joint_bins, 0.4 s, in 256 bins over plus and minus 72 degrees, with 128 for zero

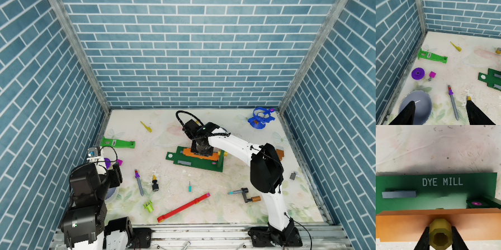R joints 43 123 106 -63 13 54, 358 -18 102, 27 -5 -96, -20 -98 -1, 26. L joints 12 28 54 -57 0 0, 186 343 292, 84 17 -51, 20 -98 1, 65. Camera -126 62 903, 64 -1 -77, -1 -100 1

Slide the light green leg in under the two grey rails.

128 128 128 128 128 128 32 128 128 128 128 128 128 177
